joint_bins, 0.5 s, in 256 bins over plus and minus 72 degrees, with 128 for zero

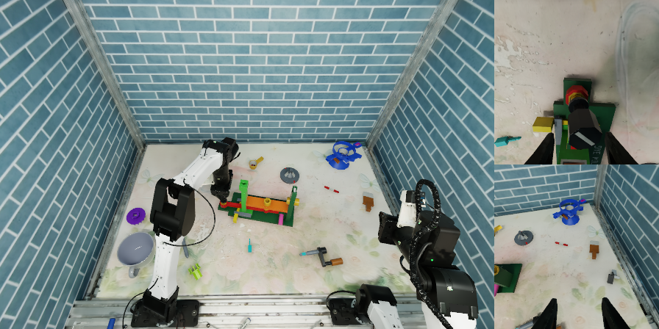R joints -8 29 54 -57 4 1, 188 -342 292, 84 -17 -52, -20 -98 1, 42. L joints -22 125 110 -75 0 -105, 393 144 100, 0 0 -100, 99 -13 0, 50. Camera -126 62 903, 64 -1 -77, -1 -100 1

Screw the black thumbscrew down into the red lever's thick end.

128 128 128 128 128 128 114 129 126 127 127 128 121 134
